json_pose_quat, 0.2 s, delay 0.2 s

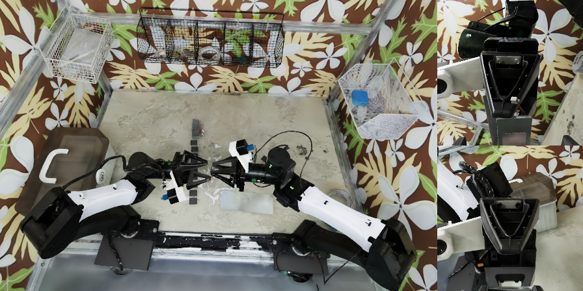R 140 12 284, 3 100 -6, 96 -5 -27, 28. L 139 43 273, 1 -99 16, -27 -16 -95, 64. Camera -169 -16 926, 52 3 -85, 9 -100 2
{"right": {"position": [0.140, 0.012, 0.284], "rotation": [0.538, -0.589, -0.431, -0.422], "gripper": 0.028}, "left": {"position": [0.139, 0.043, 0.273], "rotation": [0.100, 0.090, -0.641, 0.756], "gripper": 0.064}}

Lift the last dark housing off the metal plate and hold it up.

{"right": {"position": [0.140, 0.021, 0.284], "rotation": [0.539, -0.584, -0.430, -0.429], "gripper": 0.015}, "left": {"rotation": [0.100, 0.090, -0.640, 0.756], "gripper": 0.065}}
